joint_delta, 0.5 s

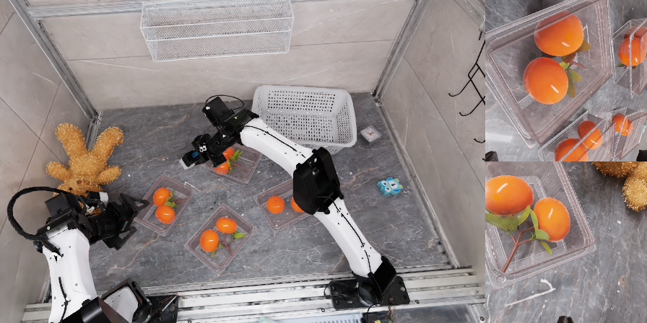R joints 40 144 135 -52 -40 -84, 379 152 132, -13 74 -66, 76 51 41, 0. L joints 32 57 38 -56 44 -16, 216 297 141, 51 -49 -71, 46 -54 71, 88. Camera -126 24 889, 55 -2 -83, -7 -100 -2

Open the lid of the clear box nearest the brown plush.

R508566577467502511500 L540457452512545467501
